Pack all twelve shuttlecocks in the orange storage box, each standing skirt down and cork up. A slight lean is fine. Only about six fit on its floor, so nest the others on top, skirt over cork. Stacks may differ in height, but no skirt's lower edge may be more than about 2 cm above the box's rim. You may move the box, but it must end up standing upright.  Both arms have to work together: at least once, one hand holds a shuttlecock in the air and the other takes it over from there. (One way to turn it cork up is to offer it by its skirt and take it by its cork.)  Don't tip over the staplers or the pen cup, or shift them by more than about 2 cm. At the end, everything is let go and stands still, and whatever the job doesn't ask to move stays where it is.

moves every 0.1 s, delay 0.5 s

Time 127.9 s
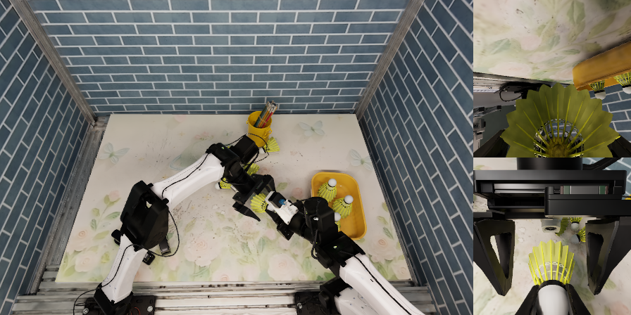C555 R526695344439548563562480576025 L526698344565566462563482576088

R524471497488505499500 L462480498521515498488
R528482500485507498500 L461478494525517497489
R531494500482507498500 L461480500526518497494
R530498500482507499500 L463484508526518497500
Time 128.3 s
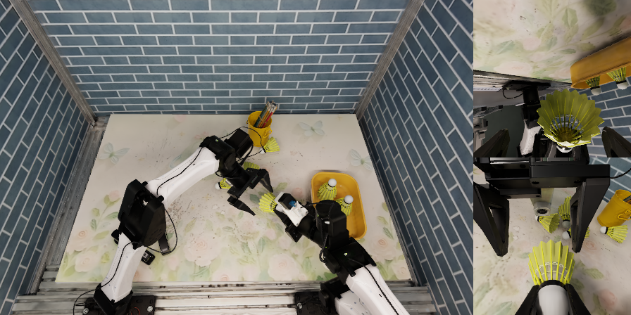C555 R533690342442546567567479572025 L520694348565567463563480575087

R529499500484507500500 L467489518526519498500
R527498500485507500500 L469493520526519499500
R527498500486507500500 L473491522526520500500
R526498501486507500500 L477490524526521500500
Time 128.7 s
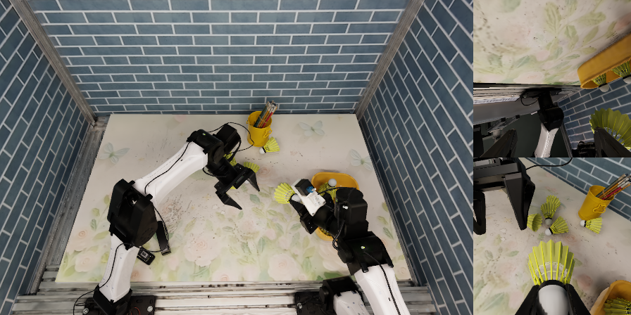C555 R544680345451551570575484564025 L510692349560572467572469562073

R526499501487508501500 L481493526525521500500
R525500501486508501500 L482502526523521502500
R525498501487509500500 L484512524521522504500
R525498503487510499500 L487515524521522505500
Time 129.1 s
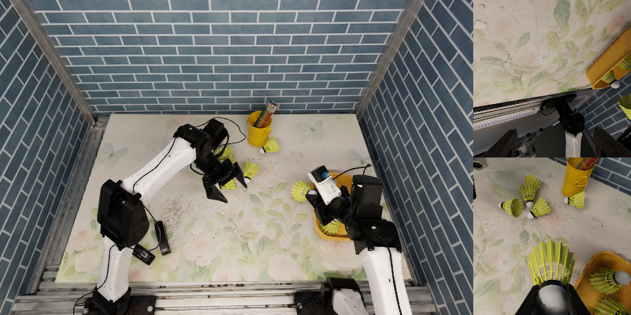C555 R556680348462564567583492555025 L500691354556578473580457542072

R526500502486511499500 L490514523522522505500
R526501501486512499500 L492514523522522504500
R526502501486513499500 L495514523522523504500
R525504500485514500500 L499515524522523504500
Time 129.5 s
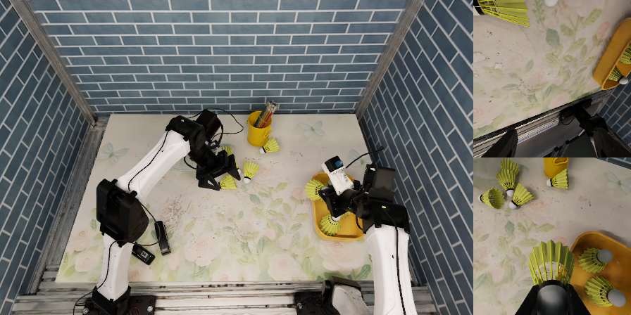C555 R566681351470573562589499545025 L495690361552584482586451516072

R524505500485514500500 L501516523522523505500
R524506500485515500500 L503514522522524505500
R522506499485515500500 L504512521522524505500
R521506498485515499500 L506513519521525506500
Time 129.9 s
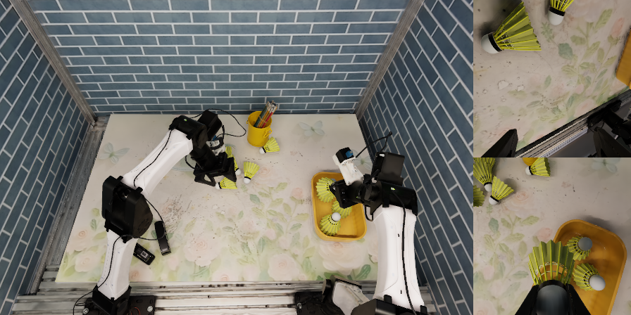C555 R574681354478580556594502534025 L492695365543589485589455490072

R520507498485515499500 L506513518520525507500
R519508497485516499500 L505514517519525507500
R517508496484516500500 L505513517518525508500
R516507496484516500500 L504511517518525508500
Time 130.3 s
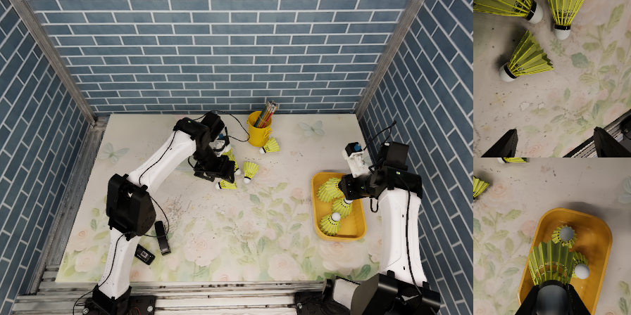C555 R582682356487587547598504521025 L491701370536593492587464465072

R514507496484516500500 L504511516517525509500
R513507494485515499500 L505509515516525508500
R508505492488511500500 L504505513513519506500
R506503492489510500500 L504504512513518506500
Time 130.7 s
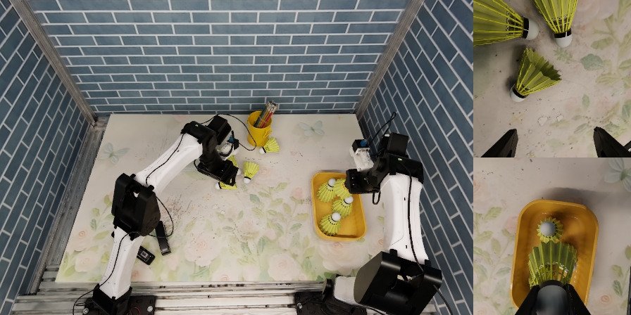C555 R588685358495593537600503506025 L491706373527596498578477442072

R504502493490509500500 L504503512512518506500
R503502494491507500500 L504504510511516506500
R501502493493505501500 L504506508510518507500
R499500493494502501500 L504507508511521509500
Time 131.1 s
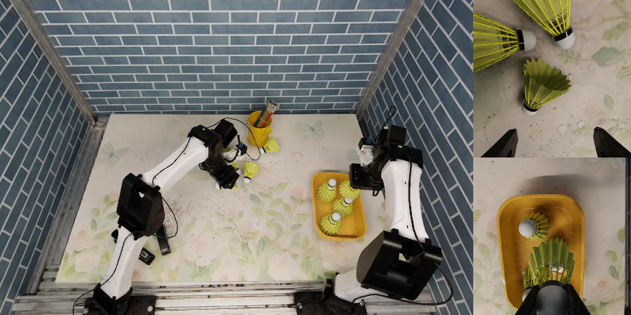C555 R593687359501596526600502491025 L492711376519598504564491423072

R498499494496501501500 L503508507510521509500
R498499495496500501500 L502508506509520509500
R498500495496500501500 L501506506507514506500
R498500496496500501500 L501504505505509504500
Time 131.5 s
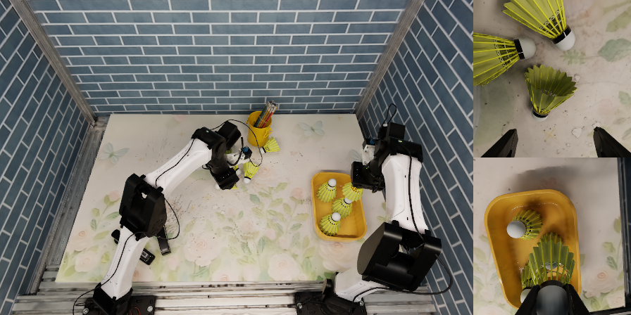C555 R595688359504598520598500482025 L492712377514599509551501414072

R498500497 L502503505504505502500
R498500498 L503502504503503501500
L504502504503502500500
L504502503503502500500
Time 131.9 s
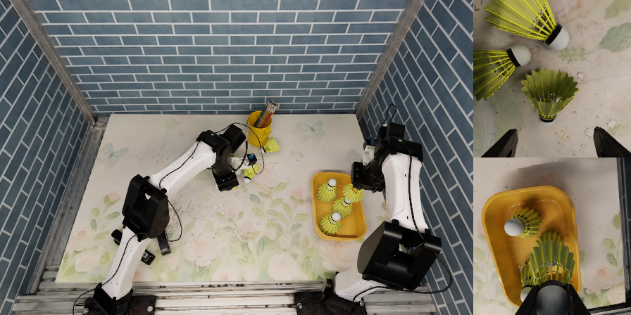C555 R595688358504598518598500481025 L492714378508599514534510407072

L503502502
L502501501
L501498502
L501497502
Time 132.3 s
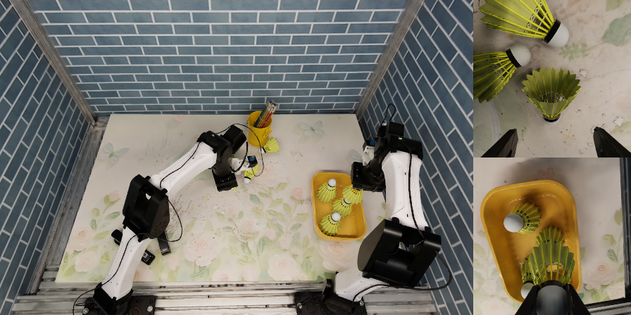C555 R595688357503599515598500481025 L492714378506599515530513405072

L500497501
L500497500
L500498500
L500497500
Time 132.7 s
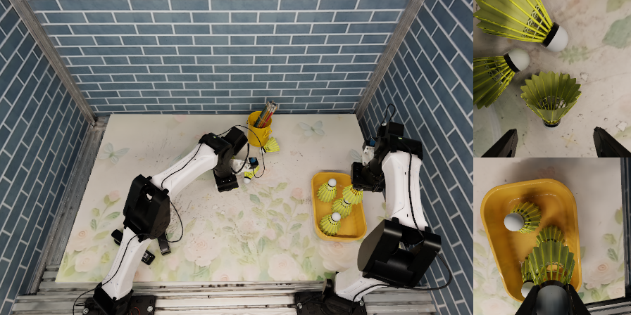C555 R595688357503599515598500481025 L493715379506598517528514405072

L500498500
L500498500
L500498500
R500513501503500498500 L500509504
R499526502506500496500 L501520507
R498537500505500497500 L501529508
R500536502505500497500 L501537508
R503524507507500497500 L501535507
R504518507507500497500 L501530506
R503508506506500498500 L500519505
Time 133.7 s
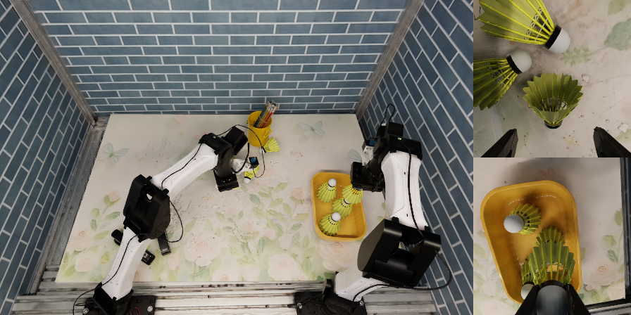C555 R595690357503599516598500481025 L493715379507598518528515405072

R502502504505500498500 L499512504
R501498502504500499500 L498510503
L496510502
R500500497 L496510501498499501494
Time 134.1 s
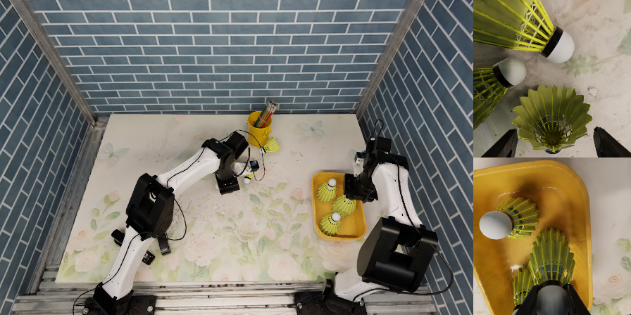C555 R594703356504599515598499481025 L494723381507598518527515405072

R500499497 L496508500498499501494
R500499497 L497504500499499500488
L499500500499500500488
L500498500500500499488
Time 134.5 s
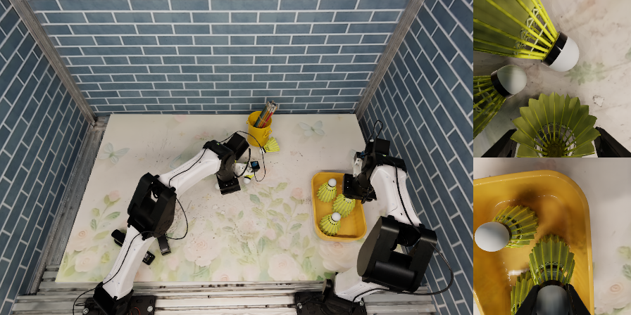C555 R594704358505598519598498481025 L495725382508598519527516405072

L501497500500500499488
L501497500500500499488
L501497500500500499488
L501497500500500499494
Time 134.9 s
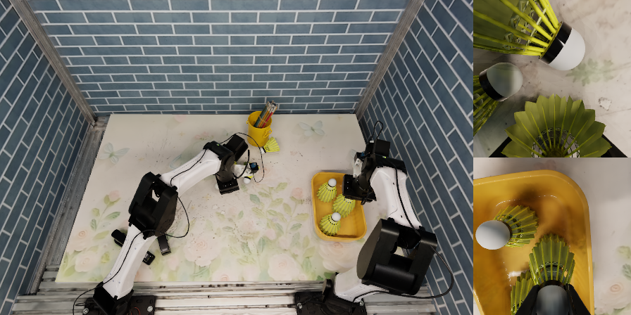C555 R594704358506598520598498481025 L494728382506598517528515405060

L501497500500500499494
R500501500500500500519 L501497500500500499494
R500501500500500500519 L501497500500500499504
R500500500500500500512 L501497500
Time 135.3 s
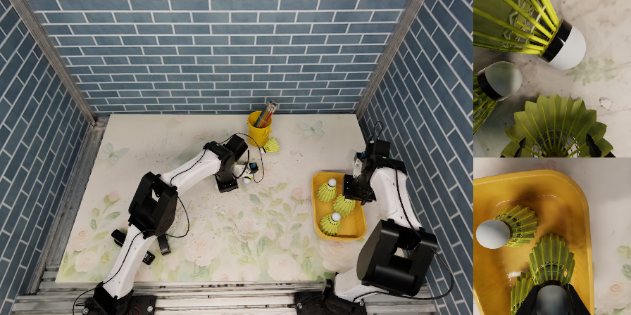C555 R594704357506598520598498481025 L493728382506598517528515405049

L501497500
L501497500
L501497500
L501498499
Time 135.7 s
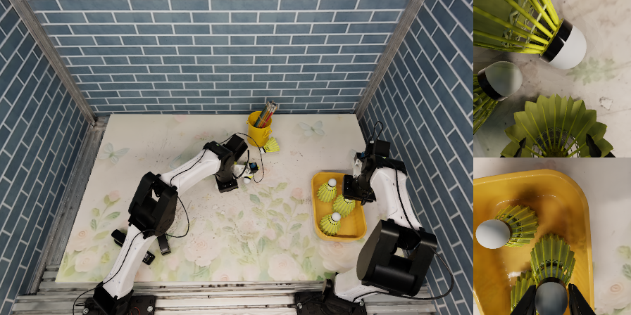C555 R594704357506598520598498481036 L493728382506598517528515405049

L501497500
L501485499500499499500
L501472499499498499500
L505460495497491495500
L509454490495485492500
R499488500 L509463481492479491500
R498475499501498500500 L510468476490477490500
R487466495506494500500 L513470474489476489500
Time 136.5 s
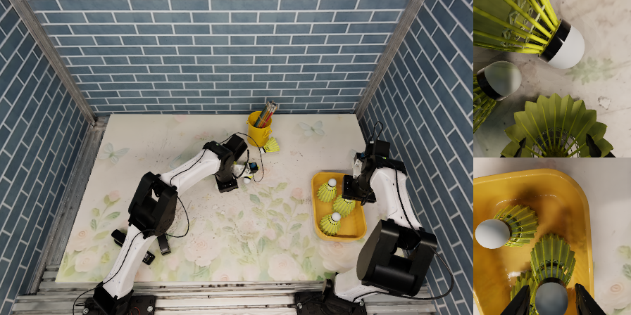C555 R594704357506598520598498481042 L493727382507598516528514405049

R477463491510490501500 L517470474489476488500
R466470484511487503500 L521470474489476488500
R459481482510485504500 L522471474489476489500
R458493481508485505500 L521473475489476489500
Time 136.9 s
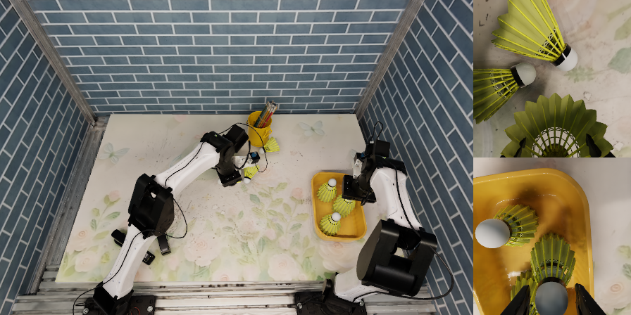C555 R594703357506598520598498481042 L496716381513598514541508409049

R458497483509485505500 L520474475488475490500
R460496487510485505500 L518475476487475490500
R462494490512485505500 L518477476486476491500
R464493493513485505500 L518478477486476491500
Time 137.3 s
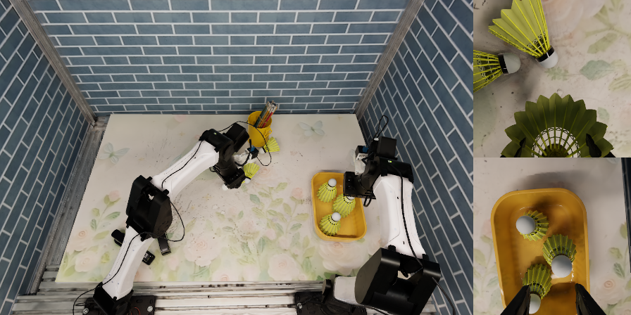C555 R589690355506594534599498489042 L500711374520598506561493421049

R464493494514485504500 L518478477486476491500
R465493494514484504500 L517477478486477492500
R465492495514485504500 L517478478485477492500
R467492496514485504500 L516482479484477493500
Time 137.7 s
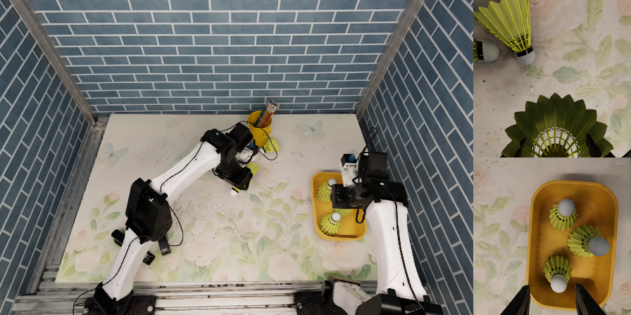C555 R577688348497590543600502503042 L506706368528596500576478439049

R468492496514485504500 L515484479483478494500
R470492497514485505500 L514485480482478495500
R470492497515485505500 L514484481482479495500
R470491498515485504500 L514484481481479495500
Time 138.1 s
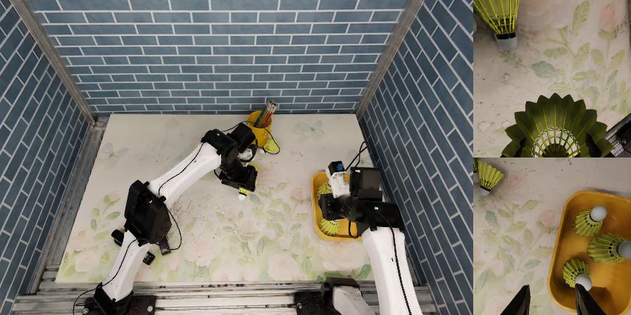C555 R566686344487583554598503519042 L510702363536593494585464462049

R470491497515485504500 L514483481481479495500
R472490499515485504500 L514483481481480496500
R473490499516485504500 L513484482480480496500
R474491500515485504500 L513485483480481497500
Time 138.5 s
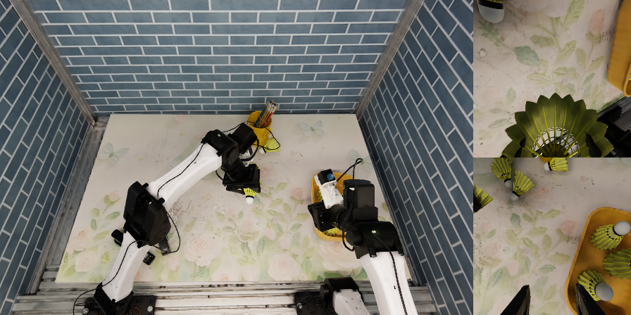C555 R558684340476575562594502533042 L514699358543589488589455488049

R474490500516485504500 L512486484479481497500
R475488501516485504500 L511486485479481498500
R474488501517484504500 L511487485479482498500
R475489503517484504500 L510487485479483499500
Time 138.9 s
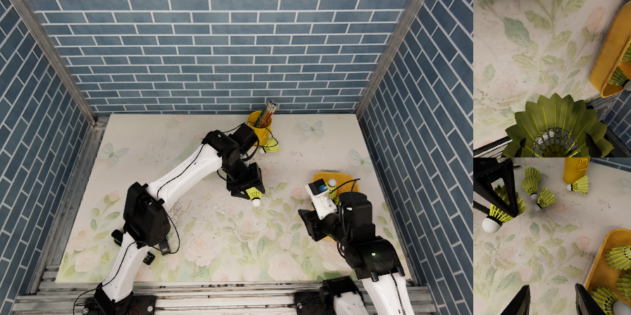C555 R550682337465564568588499547042 L518696354550585481587453516049

R477489504516485503500 L509488486480484499500
R481489504514488503500 L508489488484488499500
R483489505513488503500 L507490489485489500500
R485490506513488503500 L506490491485490500500
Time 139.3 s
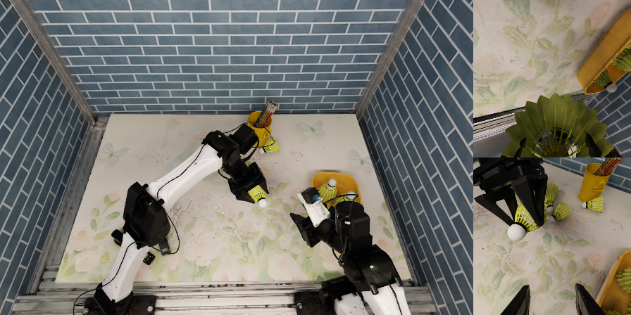C555 R543681335453554570581495558042 L521694351556579474580457541049

R485492507513488503500 L506491491485490500500
R488492505511490503500 L505492492489493500500
R489493506511490503500 L505494492488493500500
R490493507511490503500 L504495493487492501500
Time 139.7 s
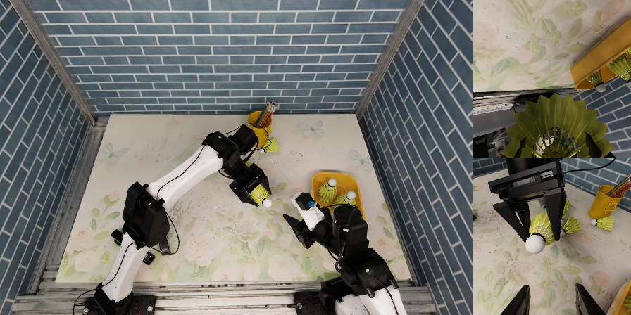C555 R538681335444545570574489566042 L523692349560574469573466560049

R492494506509492502500 L503496494490494500500
R493494504506494502500 L503498494493496501500
R494493502505495501500 L502499495496498500500
R496495502503497501500 L501498496
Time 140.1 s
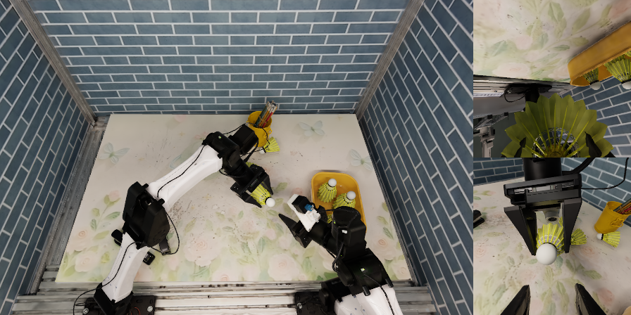C555 R535680336437538568568484572042 L524690347563570466567474570049

R497497502502498501500 L501499496
R497497502 L501498495
R498498502 L501497496
R499500502 L500496498
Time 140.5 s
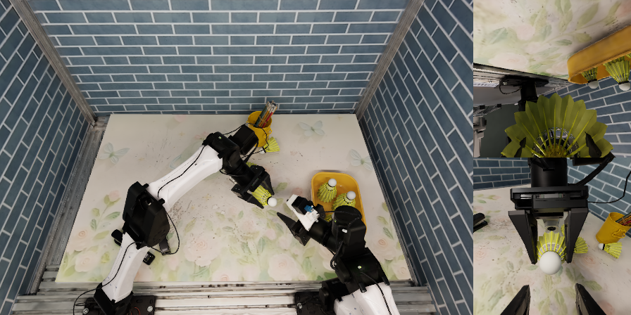C555 R534680337433533566564481574042 L525690346564567463563480575049

L500496499
L500497499
hold
hold
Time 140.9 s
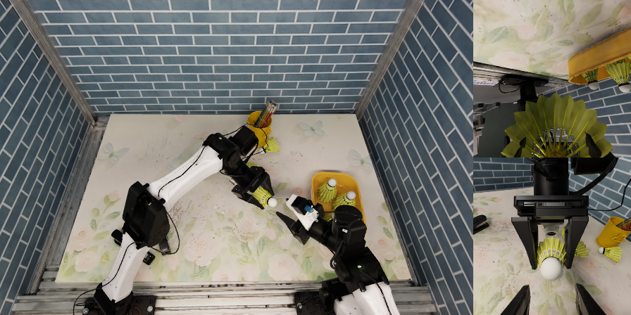C555 R533679337431531566563480575042 L525690346565567463562482576049

hold
R492505507
R485509513
R483510517
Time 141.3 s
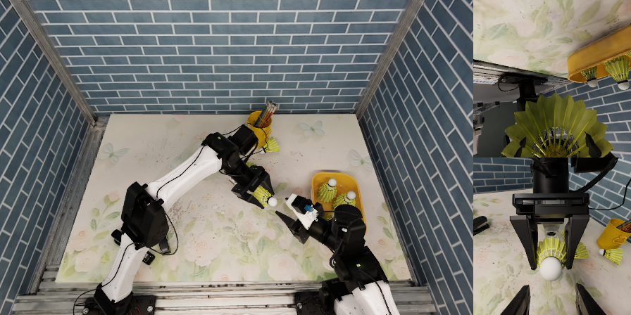C555 R533679337431530566563480575042 L525689346565566463562481576049

R486505518
R493496516504504501500
R496492513505504502500
R499492508504504502500
R500494505502503502500
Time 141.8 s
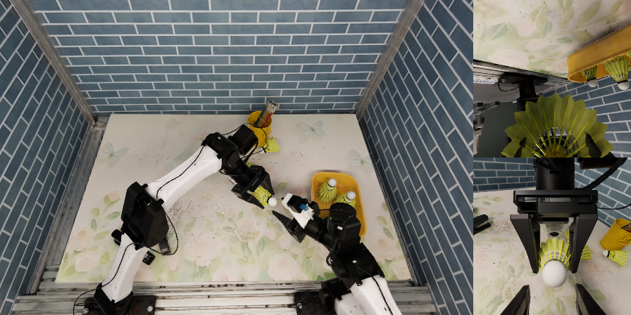C555 R529682339429532563560480577042 L525689346565566463562481576049

R500496503501503501500
R501497502
R501498502500502501494
R501498502500502501494
